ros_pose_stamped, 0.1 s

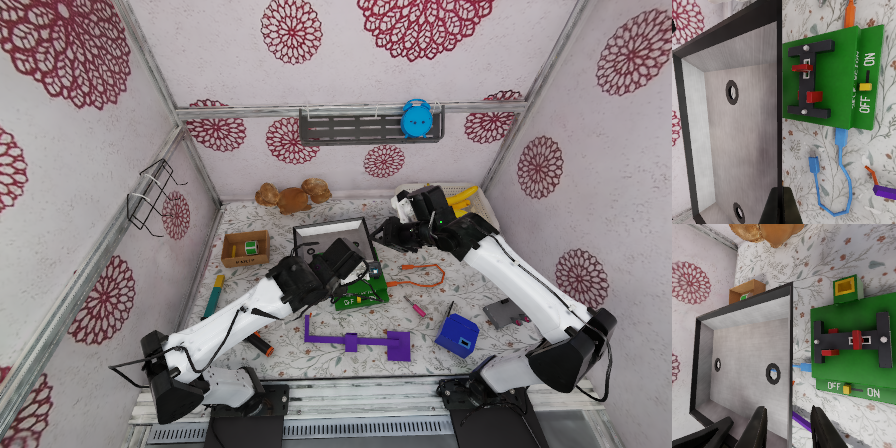R 316 -48 296, 42 61 -67, 10 -77 -64, 28. L 249 68 269, 66 -18 -73, -75 -11 -65, 2. Camera -121 67 881, 64 -1 -77, -3 -100 -2
right_pose: {position: {x: 0.3160, y: -0.0480, z: 0.2964}, orientation: {x: -0.914, y: 0.028, z: -0.219, w: 0.341}}
right_gripper: {position: 0.0281}
left_pose: {position: {x: 0.2485, y: 0.0677, z: 0.2685}, orientation: {x: -0.672, y: 0.644, z: -0.321, w: 0.175}}
left_gripper: {position: 0.0022}

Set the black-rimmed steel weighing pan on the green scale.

right_pose: {position: {x: 0.3152, y: -0.0471, z: 0.2941}, orientation: {x: -0.915, y: 0.026, z: -0.216, w: 0.341}}
right_gripper: {position: 0.0279}
left_pose: {position: {x: 0.2475, y: 0.0667, z: 0.2636}, orientation: {x: -0.670, y: 0.650, z: -0.314, w: 0.174}}
left_gripper: {position: 0.0000}
